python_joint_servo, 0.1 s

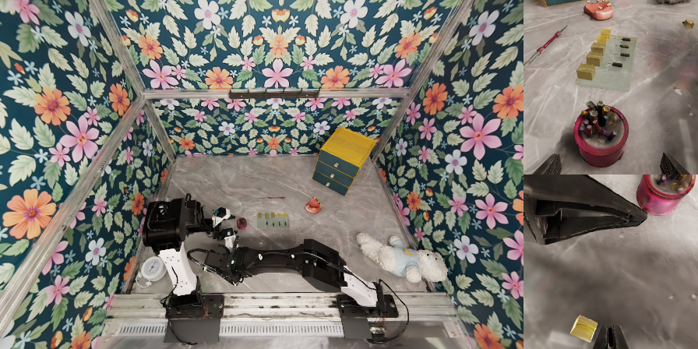R joints 80 134 104 -45 32 62, 178 176 38, 55 12 -82, 23 -97 1, 3. L joints 8 113 45 -16 71 82, 304 192 36, 17 -92 -35, -98 -19 2, 70. Camera -113 62 906, 63 0 -78, 0 -100 -1
right.servo_j([1.399, 2.339, 1.823, -0.788, 0.567, 1.075])
right.gripper.move(0.003)
left.servo_j([0.142, 1.967, 0.783, -0.276, 1.233, 1.436])
left.gripper.move(0.070)

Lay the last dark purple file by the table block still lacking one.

right.servo_j([1.402, 2.355, 1.793, -0.753, 0.563, 1.079])
right.gripper.move(0.000)
left.servo_j([0.111, 1.970, 0.760, -0.102, 1.219, 1.295])
